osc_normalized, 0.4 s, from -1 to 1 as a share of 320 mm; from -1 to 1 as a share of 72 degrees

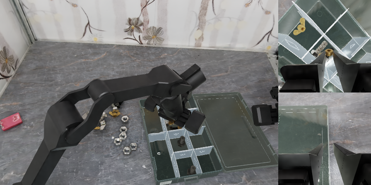R 345 -380 65, 47 24 -85, 24 -96 -14, 22. L 310 -87 54, 17 -21 -96, -52 -85 9, 13. Camera -120 2 701, 64 5 -76, 8 -100 0

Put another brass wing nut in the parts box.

[0.000, 0.000, 0.000, 0.000, 0.000, 0.000, 0.47, -0.002, -0.001, -0.014, 0.001, 0.000, 0.002, 0.54]
